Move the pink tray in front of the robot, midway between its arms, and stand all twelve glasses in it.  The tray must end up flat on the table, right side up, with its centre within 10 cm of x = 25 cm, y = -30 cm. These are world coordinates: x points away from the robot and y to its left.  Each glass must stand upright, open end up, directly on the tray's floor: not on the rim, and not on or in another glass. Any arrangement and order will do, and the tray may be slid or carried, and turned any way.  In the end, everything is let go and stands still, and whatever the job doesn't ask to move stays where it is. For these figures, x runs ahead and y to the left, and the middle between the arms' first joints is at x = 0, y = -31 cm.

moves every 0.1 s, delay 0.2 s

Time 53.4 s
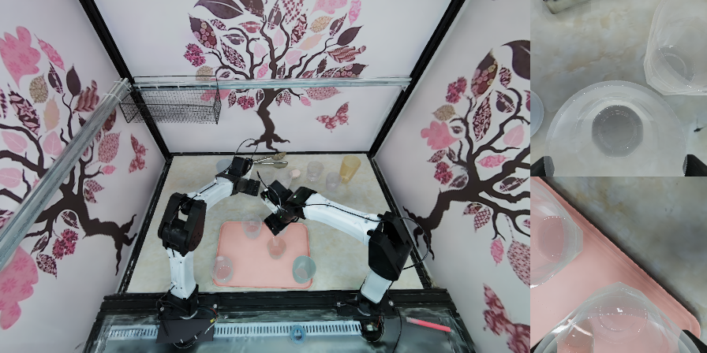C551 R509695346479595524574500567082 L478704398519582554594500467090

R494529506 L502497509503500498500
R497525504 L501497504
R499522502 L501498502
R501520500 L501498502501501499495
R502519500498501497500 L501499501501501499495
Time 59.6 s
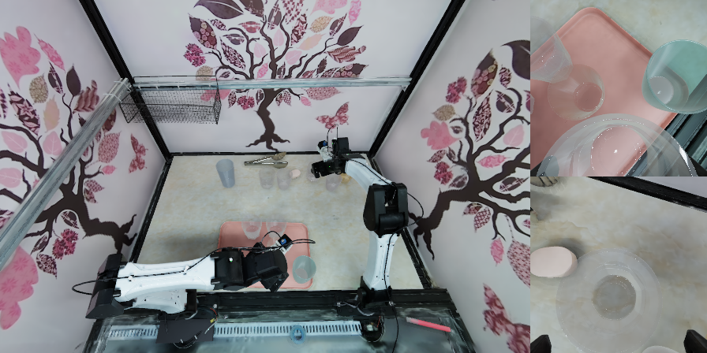C551 R563698419477580555593501537090 L505686303541582539566503425083

R491515516 L517538501500501493500
R495505509 L516527500500501493500
R496499505 L514520500500501494500
R497498502 L512511500500501495500
R497499501 L509507499500501496500
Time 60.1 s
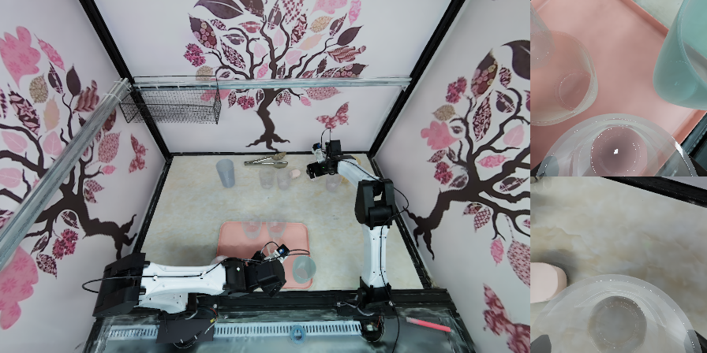C551 R560705424477580555593502537090 L506700303543581540566502425083

R497499500500501498495 L506505499
R497500500500501498495 L504506499
R497500500500501498492 L502506499
R499501499500500499492 L502507499
R501501499500500499492 L501506499
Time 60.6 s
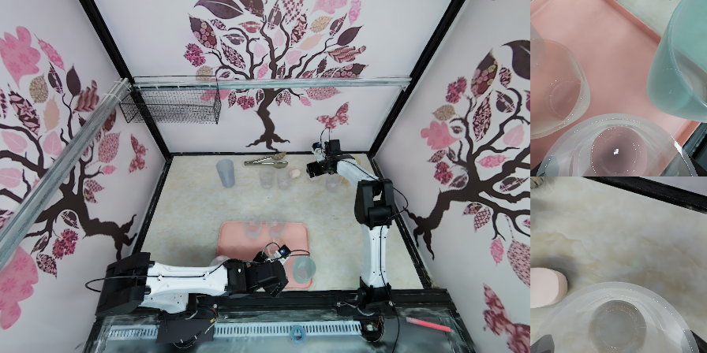C551 R559705425478580556593500537084 L509701303546579540566500424083

R501501499500500500492 L501505499
R501501499500500500495 L501502499
R501501499500500500495
R501501499500500500506
hold
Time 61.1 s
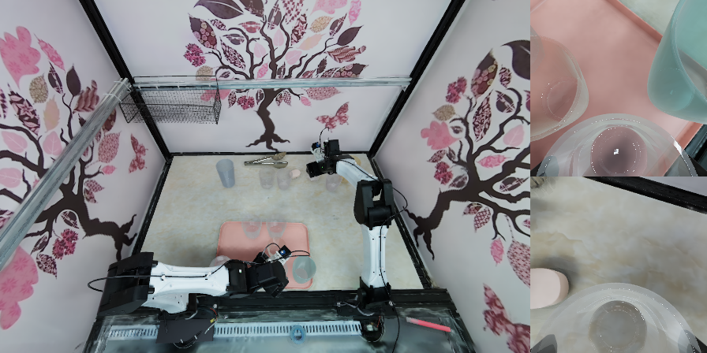C551 R559705425478580556593500537081 L509703304546579540565500424083

R500496496 L499501499499500501514
R499491493 L499501499499500501508
R494478482499498500500 L499493499499500501506
R490465471499496499500 L499486500
R483451452499494500500 L498468500
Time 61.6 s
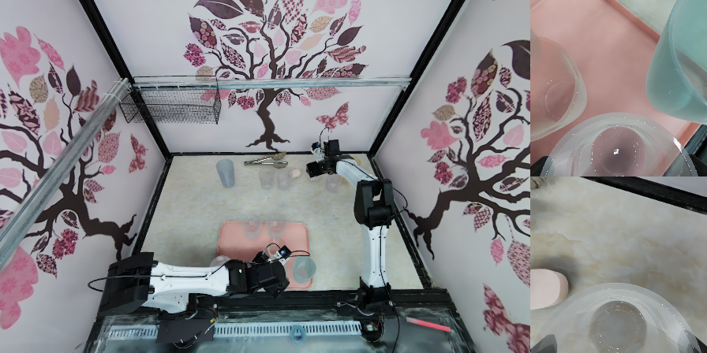C551 R559705425478580556593500537081 L509703303547579540565500424090

R476438440502491500500 L498450501
R472439431503490501500 L496448510501500499500
R469447427504489501500 L490457518
R469464424502488501500 L482482540501500504500
R469477421500488500500 L480495556502501504500
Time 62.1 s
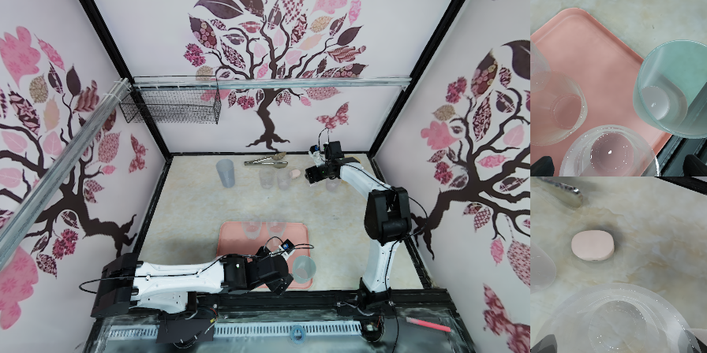C551 R552691405475581553590500543081 L511689304550577540565497424090

R470482421500488500500 L481500571503502502500
R471482421501489501500 L487500576504506500500
R473481424501490501500 L493501579504508498500
R475481427501491501500 L498496582505510496500
R479485438500493501500 L501488584507511493500
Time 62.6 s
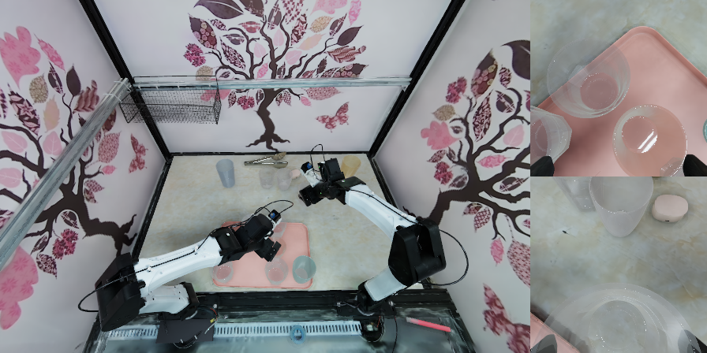C551 R539683369465580548580499560081 L499691334541580543572500431090

R485490446499495500500 L502486586508511492500
R492494462 L501487586509510493500
R497497473498500500500 L500489586508510494500
R501498485 L499489585508509494500
R503499491 L497489584507508494500
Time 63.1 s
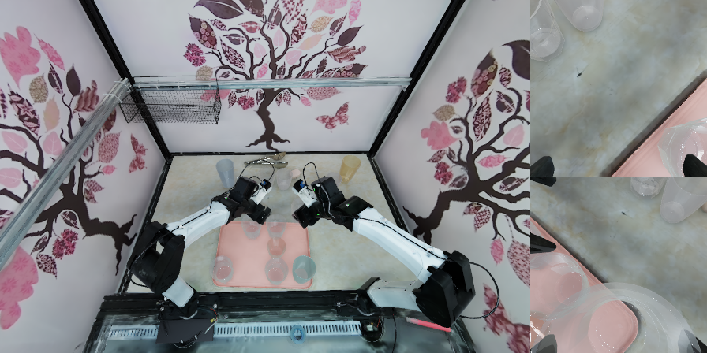C551 R531678350460579546574499567081 L494693370546577545571499429090

R503498494 L497490572507507495500
R502498495 L497491561505507495500
R502497495 L499493539503507497500
R502497495 L500494525501506497500
R501497496 L500496509500505498500
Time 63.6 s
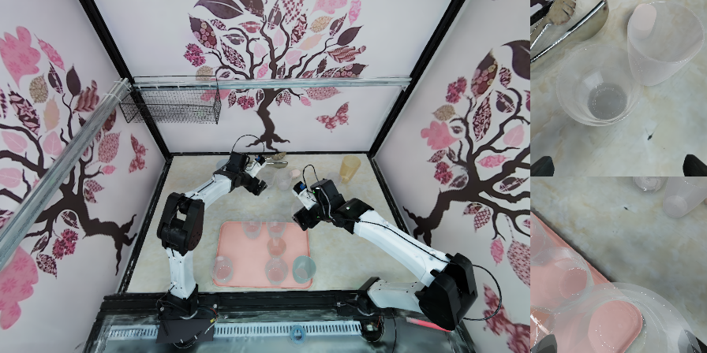C551 R531678349461580545575499566081 L491692401551571549568501427090

R501499497 L501496502499504499500
L501496499499503499500
L500496500
L500496500
L500496500
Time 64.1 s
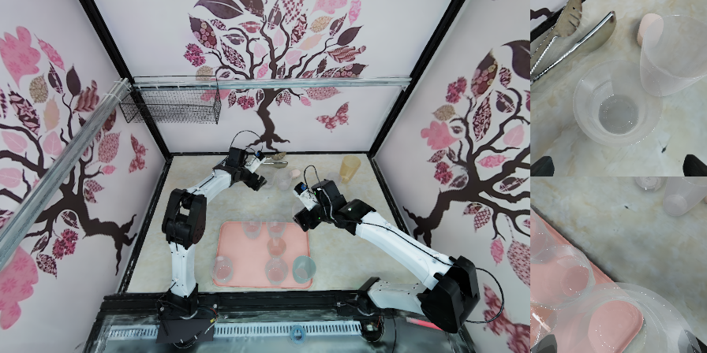C551 R532678348461580545575500566081 L491692403552570548567501426090

L500496501
L499498501
hold
hold
hold
